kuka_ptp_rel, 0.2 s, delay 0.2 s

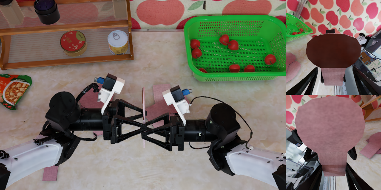R joints 27 92 31 62 -62 46, 245 -9 204, 1 100 -1, 69 -1 -72, 53. L joints -26 93 38 58 65 -45, 265 4 231, -2 -100 2, -73 3 68, 83. Camera 0 1 848, 48 0 -88, -1 -100 0

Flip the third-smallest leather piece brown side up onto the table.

R: PTP_REL {A1 -0.09, A2 0.06, A3 -0.02, A4 0.12, A5 -0.11, A6 -0.06}
R: GRIP(42.4)
L: PTP_REL {A1 0.04, A2 -0.12, A3 -0.06, A4 -0.04, A5 -0.11, A6 0.13}
L: GRIP(43.4)
